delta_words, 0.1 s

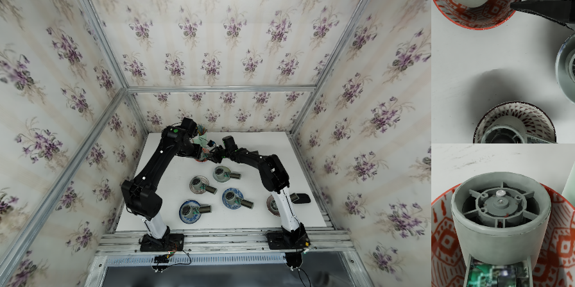R -33 819 596, -79 54 28, 33 -1 94, 49. L -109 649 472, 16 94 29, 97 -9 -24, 59. Camera 896, 0 76 65, 100 -1 0

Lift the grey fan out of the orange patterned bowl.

R left 1 down 1 near 1 cw 1 open 1 L right 0 tipaway 0 open 1
